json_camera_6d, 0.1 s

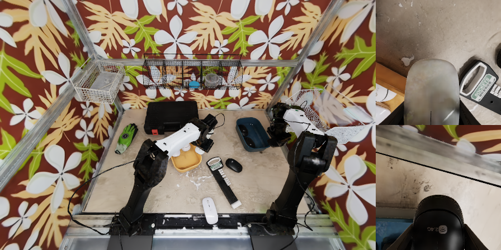R 514 92 814, 32 65 69, 25 64 -73, 60. L 85 123 796, 18 47 86, 81 43 -40, 56. Camera 795, 0 -63 -78
{"right": {"position": [0.514, 0.092, 0.814], "rotation": [0.912, -0.408, -0.040, 0.254, 0.639, -0.726], "gripper": 0.060}, "left": {"position": [0.085, 0.123, 0.796], "rotation": [0.561, -0.768, 0.308, 0.809, 0.430, -0.402], "gripper": 0.056}}

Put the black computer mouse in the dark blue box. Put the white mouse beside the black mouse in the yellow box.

{"right": {"position": [0.499, 0.058, 0.818], "rotation": [0.847, -0.523, 0.094, 0.473, 0.664, -0.579], "gripper": 0.054}, "left": {"position": [0.075, 0.111, 0.784], "rotation": [0.404, -0.863, 0.304, 0.902, 0.319, -0.292], "gripper": 0.051}}
